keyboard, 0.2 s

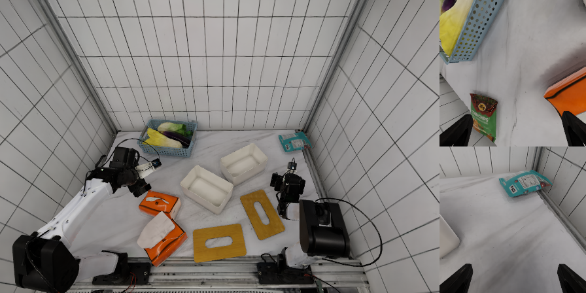R 312 811 509, 27 43 86, 96 -4 -28, 93. L -331 725 455, 1 84 54, 51 46 -73, 93. Camera 885, 0 76 65, 100 0 0

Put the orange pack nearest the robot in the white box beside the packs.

L> d21 f5 s17 k9 e14 j5
